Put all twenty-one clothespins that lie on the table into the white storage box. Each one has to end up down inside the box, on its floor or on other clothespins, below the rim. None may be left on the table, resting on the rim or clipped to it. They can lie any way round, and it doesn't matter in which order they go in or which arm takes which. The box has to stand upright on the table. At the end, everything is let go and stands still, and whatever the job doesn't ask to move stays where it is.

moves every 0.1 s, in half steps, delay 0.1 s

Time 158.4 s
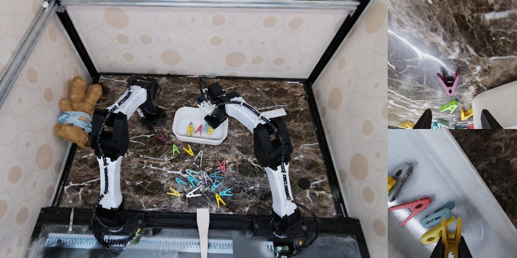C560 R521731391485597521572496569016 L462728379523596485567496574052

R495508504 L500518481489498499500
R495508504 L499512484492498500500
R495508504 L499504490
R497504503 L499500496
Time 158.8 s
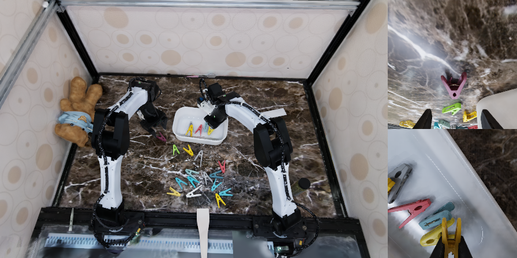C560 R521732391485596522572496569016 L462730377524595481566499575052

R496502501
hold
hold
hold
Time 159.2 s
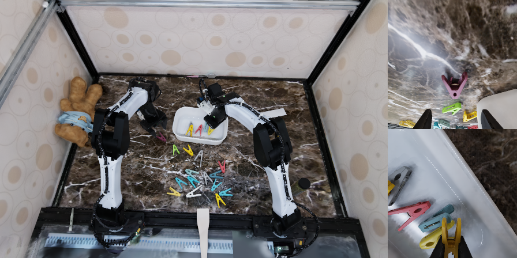C560 R520732391484596523572495570016 L462730377524595480566499575052

hold
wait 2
R502502499499500498520 L502524506499502498500
R502500499499500498520 L503550510
R502464499502500501517 L506560506
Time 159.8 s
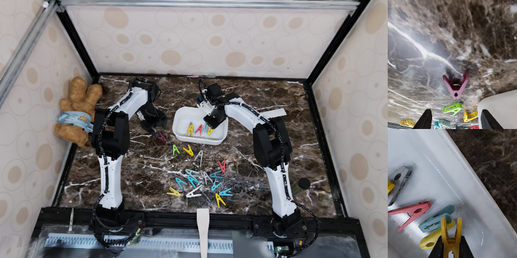C560 R521732391485596523572495569027 L462731377523595479566500575053

R501426498 L507558504
R502404493503504503500 L509542503504502499500
R502384493506508505500 L511532507506502498500
R509380476506518505500 L511524507504502499496
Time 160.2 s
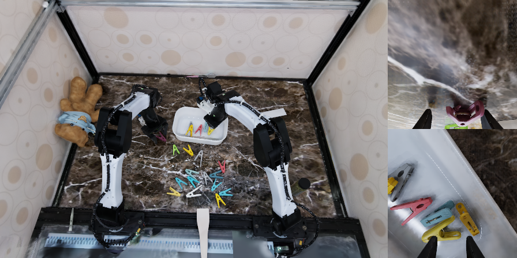C560 R521728391486597521572495569035 L462740375523594476566503575053

R514378458504526505500 L509524503
R511386448511532509500 L507524502502504499460
R509402441515538514500 L506524500500504500460
R514434423513540515500 L498476501502502501469
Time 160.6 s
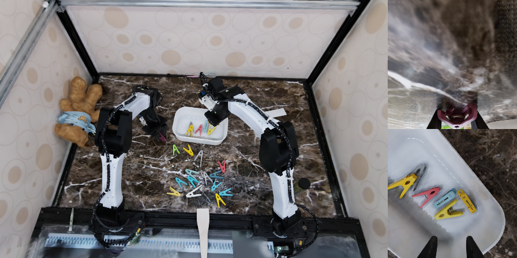C560 R522717385487596524578495562035 L463740376526594477565500576023

R514454423513542515500 L491428505509502501483
R516470422513542515508 L494394500514510504484
R514476424513544515508 L497364503523520506484
R515482426513544515508 L527336525543534504490
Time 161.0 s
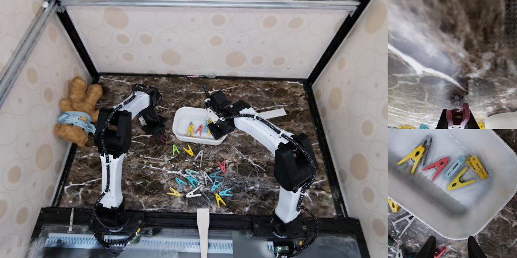C560 R526716366490596526588497547043 L463733375524594477567501575016

R514486429514546517500 L555328542557546501490
R514496429513544515506 L602350582580556503490
R516506428511544515500 L633374612598560506490
R512516436510542514505 L646434616602562513490
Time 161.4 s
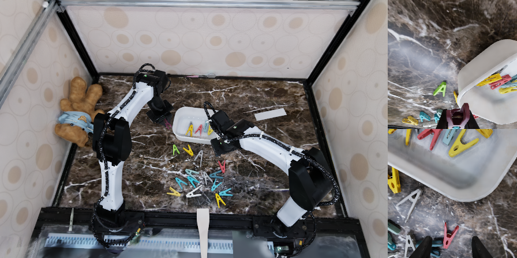C560 R528719352492596527594498533049 L474714381521598497580484557016

R510522445510540514500 L650478615601562517490
R506524465510534512500 L624526598586556520490
R504526480509528510500 L599562585574552521490
R501516498509522508500 L555584565550544520490
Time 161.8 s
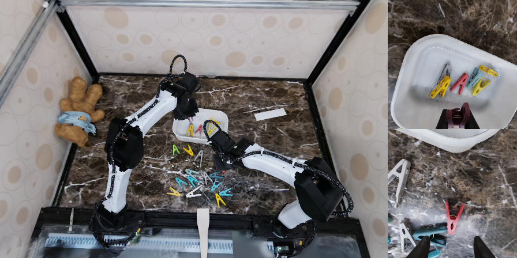C560 R531728339496596527598499520053 L498715390519594527595475519016

R501508504508516506500 L522586550532538517490
R499498511507512504500 L503552539522526512490
R500494508507508502500 L501526529517520507490
R500492508505506503500 L501500529518512503490
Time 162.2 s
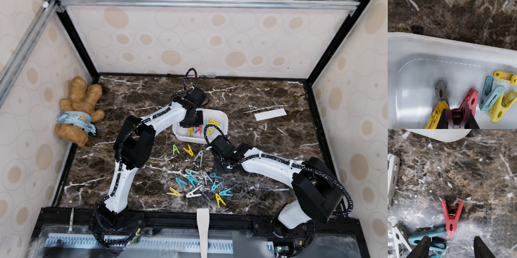C560 R531731338496596528599500514053 L500732390515594530599485499016

R500492506504504501500 L503490530517508501490
R502492508504504501500 L502488529516504499490
R502492508504504501500 L502488529515502500490
R502492506504504501500 L502488527515502500490
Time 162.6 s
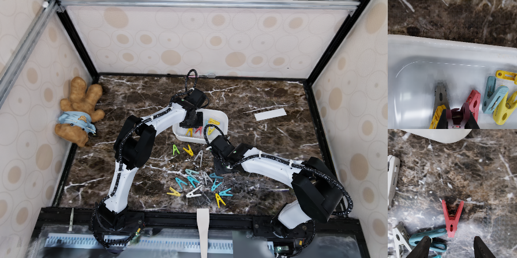C560 R531731339497596528599499513053 L501733391515594531599485496016

R500492506 L500488527515502500490
R499494504 L501488523513500500490
R499494502 L500490519508500500490
R499494502 L500490513
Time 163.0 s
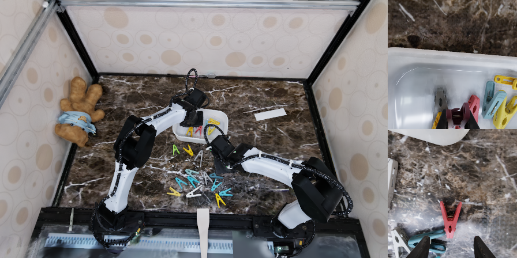C560 R532731339497596529599499512053 L501732393515593535599486494016

R499494502 L500492508
R498494501 L501494504
R498494501 L502494501
R498496501 L502494501
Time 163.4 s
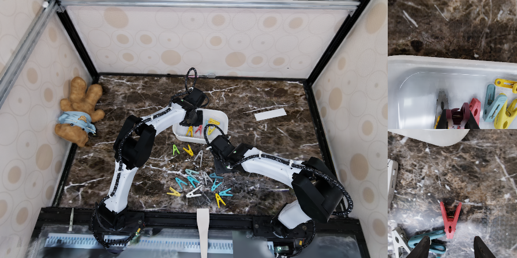C560 R532730339497595530599499512053 L500732394515592536599486494016

L502494501
L502494501
L502494501
L502494501
L502494501
L502496501
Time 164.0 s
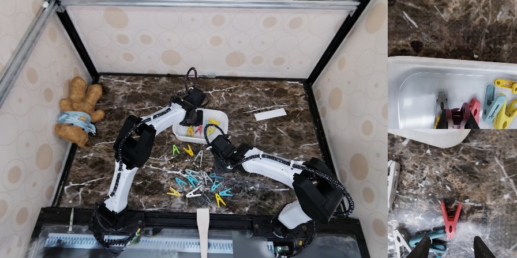C560 R532730339497595530599500512053 L501732394515592536599486494016

hold
hold
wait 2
R492522509503504503500 L499500498500500500520
R484544517504506505500 L499498498500500500520
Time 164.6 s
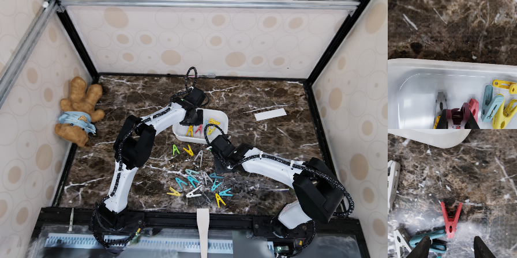C560 R531730339496595530599500512053 L501731394515592536599486494017

R490558516502506501500 L499460496501500498517
R501566510497504497500 L496420495503498497500
R510556505496504495496 L491392490504496499500
R513548502494504495500 L485372486506492500500
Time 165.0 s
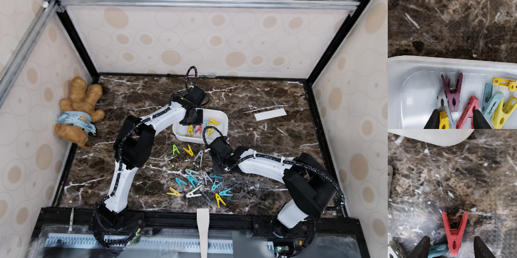C560 R530737341496595531599501510052 L500729394515592535599486494035

R511536501494504495460 L465384454506484505500
R512528498494504495460 L445410423503478510500
R507486496498502499469 L438448400505470509500
R505452494500500500482 L442474394510468505500
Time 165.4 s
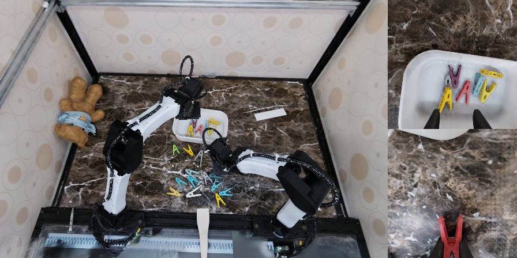C560 R530740341497595531600500510017 L495711389512591539599486501035

R514422491496504499484 L446504391512468505500
R519402494493508498484 L445520396514466504500
R517390509487514500484 L450536411514466504500
R517390516479518500490 L458548423516468504500
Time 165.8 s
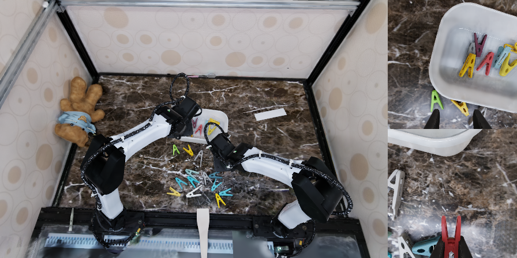C560 R530727342495594532600502509016 L486713369502591541599491513035

R510408545475522501490 L470570451511474507505
R498430568471524502490 L479588471505480511505
R487466594471524501490 L489570491505484509500
R480486606471524502490 L491560497501490510500
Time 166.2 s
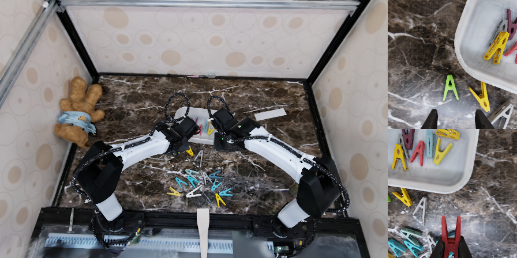C560 R528707358494595530600508495016 L481725359493591541597496524040

R473512617478524509490 L490536495500494508500
R468530627485524513490 L489522491500496508500
R474582598489524512490 L488516489500498508500
R477624570490522509490 L486516490500498508500
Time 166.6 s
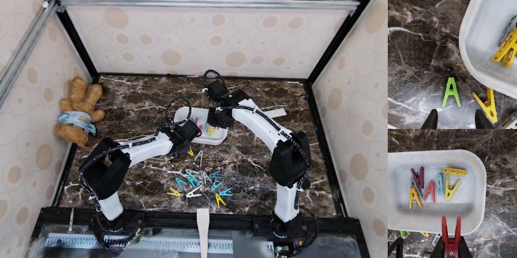C560 R522709381492596527597513481016 L481728360492591541596497526040

R487630525487518504490 L488516489500498508500
R490614509489516504490 L488516489499498509500
R497584497490512501490 L488516489499498509500
R503564491490508501490 L488516489500500508500
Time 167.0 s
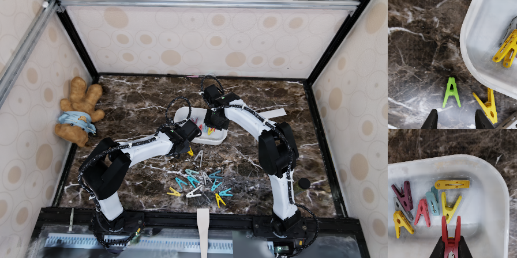C560 R522725383495597523596512473016 L481728360491591541596497527040

R504544493492506500490 L491514490500500508500
R503536495492504500490 L491510492
R501530496492502500490 L498504499
R503530495492502500490
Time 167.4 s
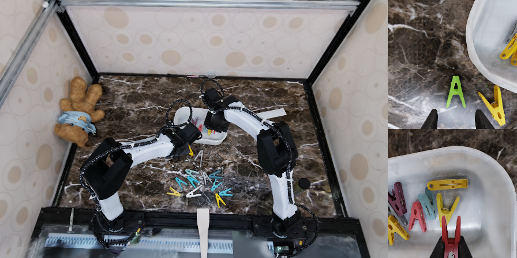C560 R522727382495597523595512471016 L480730358489590541596500527040

R503530495491502499490
R503530495491500499490
R502526493491500499490
R501516496
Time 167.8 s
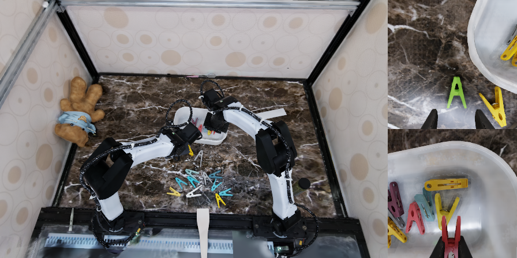C560 R522730382495598520595511471016 L480730359488590542596500527040

R499504498
hold
hold
hold
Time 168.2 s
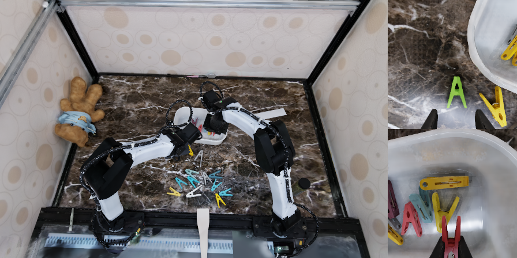C560 R522731381495598519595511471016 L480730358488590542596500527040

R500496500500500500520 L504524513499508496500
R501496502500500500520 L510550526500516492500
R500460500504498501517 L505560524498514494500
R502426499507498502500 L501556518496508495500
R508408491506486500500 L504538513497506497500
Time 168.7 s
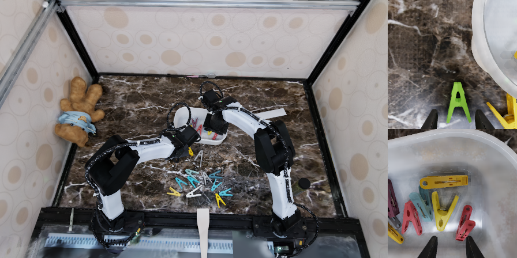C560 R522730381495598518595510471035 L479738359489591541597502523040

R514394483506476498500 L503530510497504497500
R523402447504450493500 L499524504495504497460
R532418415500430487500 L493524498494502500460
R532442398504408484500 L490492486494504500480
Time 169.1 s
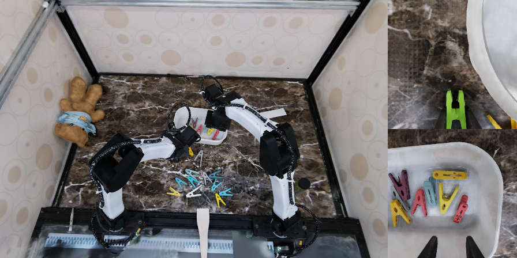C560 R524719378494598519598509483035 L480740362490590543597500522018

R525462396507396483500 L489460476494504502483
R518484394507388483500 L487430471494504502483
R517494392507388483500 L486402469496502499483
R520502394506388486506 L493374477
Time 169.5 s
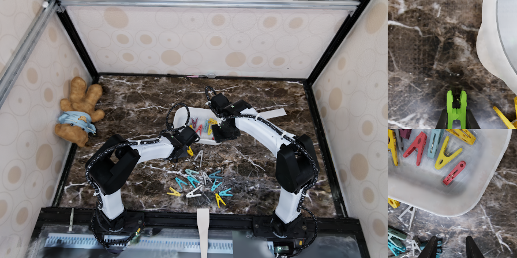C560 R530716358496599514593499535035 L477735358488591541598503522017

R517506392505388488506 L499360484496502495490
R511510394503388491506 L510382514485500492490
R506514391502388493500 L517410536471498488490
R504520390500390494505 L533442567463498482490
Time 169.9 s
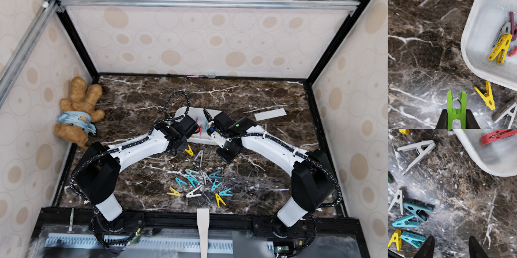C560 R534718341497599510567495574042 L480717360492591541598499522017

R501526389498392494500 L542468581460500479490
R497530394497400497500 L553498590463504476490
R493534402495408497500 L561514596471506473490
R491532421496424499500 L551550578482506476490
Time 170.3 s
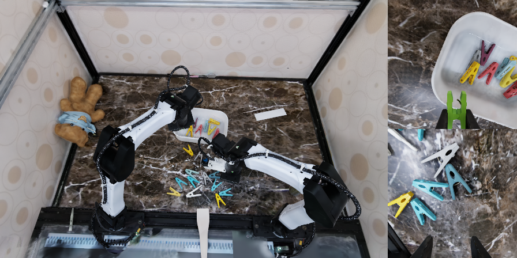C560 R535724321499600504515496599046 L489713381502596528596491527017

R489532436494436502500 L539578559490504482490
R492526459496456501500 L519584521493504490490
R496522472496468501500 L513576509496504493490
R501514483496482501500 L504554499494504495490
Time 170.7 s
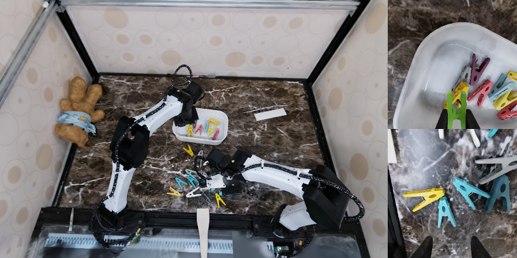C560 R533728314500600502490498599046 L492727386505598521596490527017

R504512486496490501500 L501534496494504495490
R506510486496494501500 L502516501496504495490
R506510486496494501500 L502506501496504495490
R506508486496494501500 L503502503
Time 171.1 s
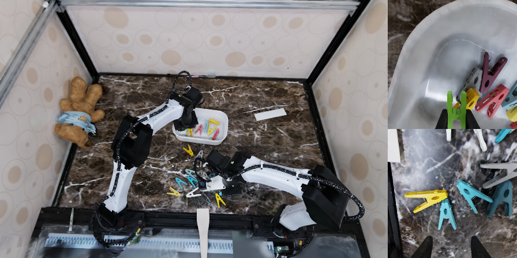C560 R533729314500600502487498599046 L492731385504598520596490527017

R505506488496494501500
R505506488496496501500 L503500503
R503504489 L503500503
R500502494 L501500504
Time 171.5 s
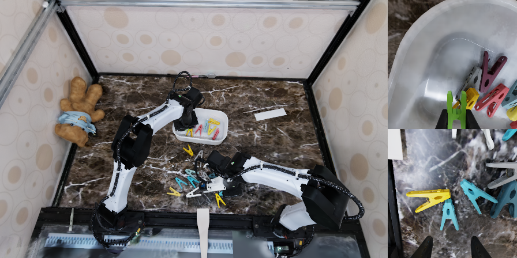C560 R534730313500600500486500599046 L492731385505598519596490526017

L500498506
L502496506
L504496505
L504494505
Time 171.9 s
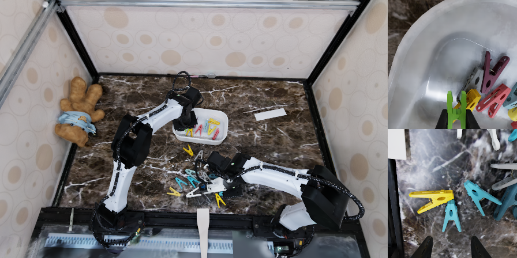C560 R534730313500600500485500599046 L492732385506598518596489526017

L503496503
hold
hold
hold
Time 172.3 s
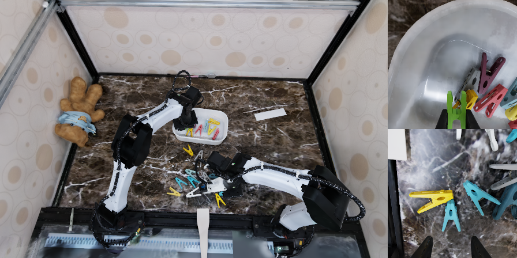C560 R534730313499600500485500599046 L492732386507598518596489526017

R495524504502498501500 L500498500502498501519
R488548508503496503500 L500498500502498501519
R492558507 L499462498504500499516
R494556506499498498500 L497428497506502498500
R497544503499498496500 L491408492504510501500
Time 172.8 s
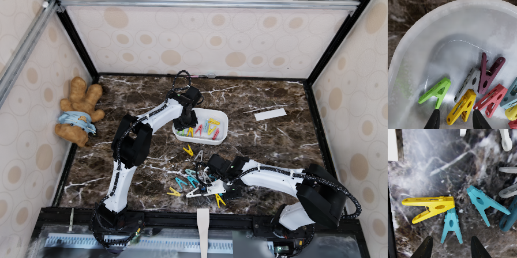C560 R534737312499600500484500599046 L492731386507598518596489526035

R500536500499498496500 L485394484505520503500
R504528499498500494460 L463400461502540508500
R506520498496500495460 L444412440498558513500
R507480504499500498474 L436430428501574516500
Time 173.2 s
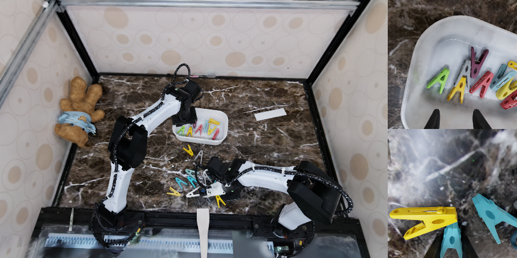C560 R534740312500600500483500599016 L490718383507598519599491511035

R512446505499502498484 L439446423503584518500
R520414519502502499484 L454466412505594515500
R523392535502504499484 L469476405507598515500
R527398573502508499490 L473488399506598513500
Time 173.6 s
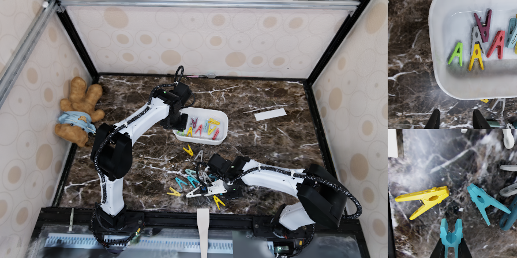C560 R534730315497600502484497599016 L480714370505599515596500471035

R530414598499512496490 L474494401506598513500
R523428629500516500490 L480500400505598511506
R512440643503516503490 L482504399503596510506
R505452651504518507490 L487510397503594510506
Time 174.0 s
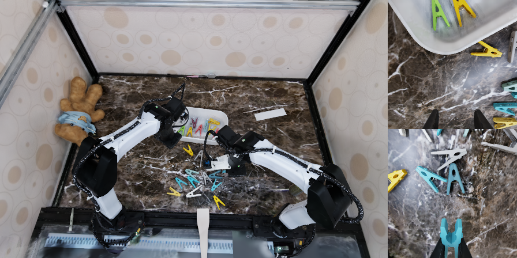C560 R537716336493600507496492600016 L474716354503599513572506431040

R497458656505518511490 L493512395500594508500
R484468660506520513490 L497518394498592507500
R475478663507520515490 L499524396496592507500
R457494674512520519490 L505528394495590506505
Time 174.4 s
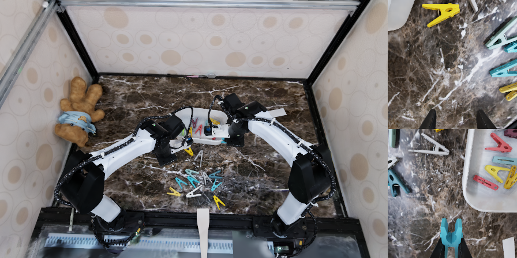C560 R534708364487598515509486599016 L473720338502600509533508406043

R446506684517522522490 L513530393495588504500
R442544660515520521490 L520530402494582502500
R440572638515522521490 L525530411492576500500
R462604574502520512490 L524530430492562500500
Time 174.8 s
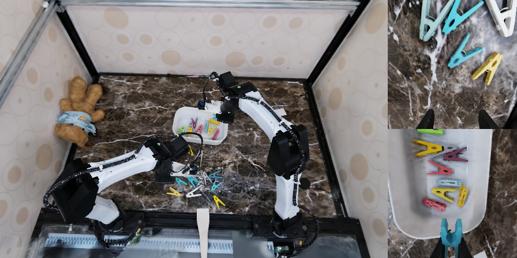C560 R526713388481595524518480596016 L475725322500600505490505401047

R479618534494518506490 L524530440492552500500
R495594510490514503490 L514526458492536500500
R503574497490510501490 L505526469492524502500
R501546504494508502490 L497516478492514500500
